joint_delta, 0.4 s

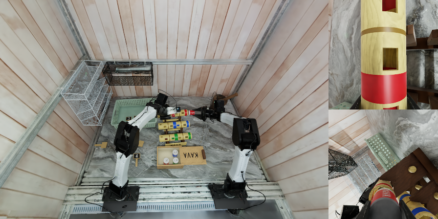R joints -1 121 78 -1 -63 82, 487 -167 126, 35 89 -30, -60 -4 -80, 34. L joints -27 124 106 -37 12 60, 475 16 127, 40 -44 -81, -91 -8 -41, 46. Camera -118 62 904, 63 -1 -77, -2 -100 0

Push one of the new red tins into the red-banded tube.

R500498504497500500489 L500500500500500500488
